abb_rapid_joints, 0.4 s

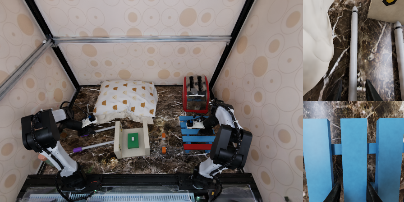R joints -20 88 62 -67 -18 -109, 248 -339 105, 5 31 -95, 100 -4 4, 41. L joints 23 106 58 -48 38 97, 302 317 40, 17 -60 -78, -95 -30 2, 36. Camera -151 -56 866, 64 -1 -76, -1 -100 0
T_ROB_R: MoveAbsJ [-19.7,88.2,62.1,-67.1,-17.7,-108.8], vmax, fine, tool0;
T_ROB_R: g_MoveTo 40.6;
T_ROB_L: MoveAbsJ [22.6,105.9,58.5,-47.6,38.0,96.6], vmax, fine, tool0;
T_ROB_L: g_MoveTo 35.9;

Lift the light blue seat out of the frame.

T_ROB_R: MoveAbsJ [-19.9,88.1,64.0,-72.2,-18.1,-109.1], vmax, fine, tool0;
T_ROB_R: g_MoveTo 40.4;
T_ROB_L: g_MoveTo 36.2;
